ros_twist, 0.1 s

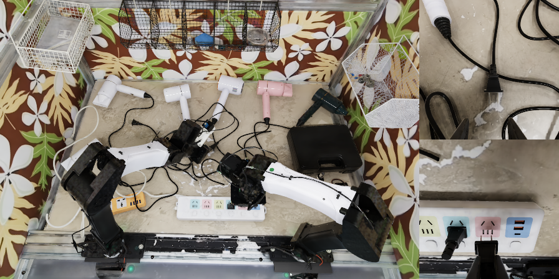R 131 -121 88, -1 0 -100, 0 -100 0, 14. L 348 21 58, 47 -42 -78, -66 -75 0, 41. Camera -119 -17 898, 52 2 -86, 2 -100 -1

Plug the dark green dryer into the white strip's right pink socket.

right_twist: {linear: {x: 0.000, y: 0.000, z: 0.000}, angular: {x: 0.00, y: 0.00, z: 0.00}}
right_gripper: {position: 0.000}
left_twist: {linear: {x: 0.001, y: 0.002, z: 0.004}, angular: {x: 0.00, y: 0.00, z: 0.00}}
left_gripper: {position: 0.042}
